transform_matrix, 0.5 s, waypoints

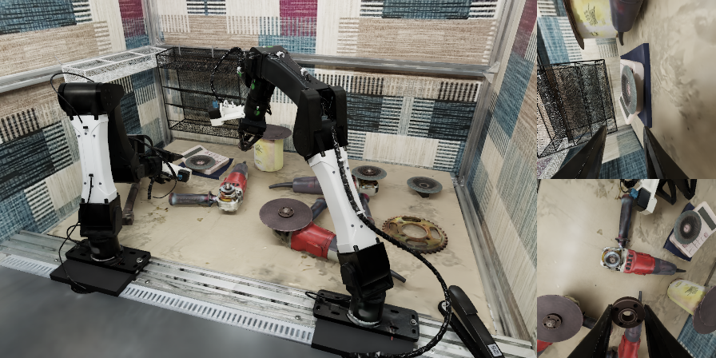R 321 62 215, 7 33 -94, 91 36 19, 39. L 397 331 78, 92 -24 -30, -26 16 -95, 46. Camera -531 -268 600, 84 26 -48, 29 -96 -1
right matrix: -0.404 0.912 0.068 0.321 0.871 0.361 0.333 0.062 0.279 0.194 -0.940 0.215; gripper: 0.039
left matrix: -0.279 -0.263 0.924 0.397 -0.957 0.158 -0.244 0.331 -0.082 -0.952 -0.295 0.078; gripper: 0.046

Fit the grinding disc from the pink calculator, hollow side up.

right gripper: 0.000
left matrix: -0.320 -0.297 0.900 0.419 -0.946 0.157 -0.284 0.322 -0.057 -0.942 -0.332 0.051
